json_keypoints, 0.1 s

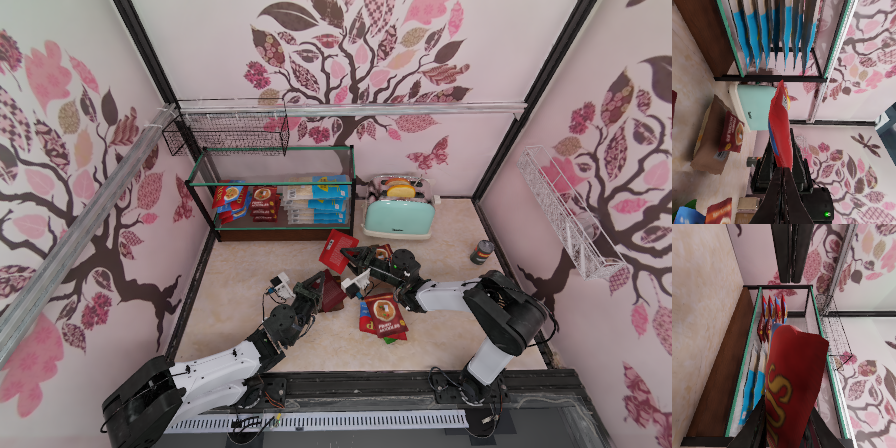R 328 33 195, 49 87 -2, 2 1 100, 28. L 253 105 199, 89 -45 -1, 1 0 100, 0. Camera -123 61 883, 64 0 -77, -2 -100 -1
{"right": {"points": [269.0, -71.8, 197.9, 327.2, 32.5, 171.2, 328.1, 33.2, 219.4]}, "left": {"points": [145.8, 158.8, 200.4, 253.0, 104.6, 209.2, 252.7, 104.6, 189.2]}}

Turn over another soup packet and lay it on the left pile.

{"right": {"points": [270.0, -72.1, 201.4, 329.8, 31.9, 178.8, 329.5, 32.1, 223.7]}, "left": {"points": [146.0, 157.8, 201.6, 253.2, 103.8, 211.0, 253.0, 103.7, 191.0]}}
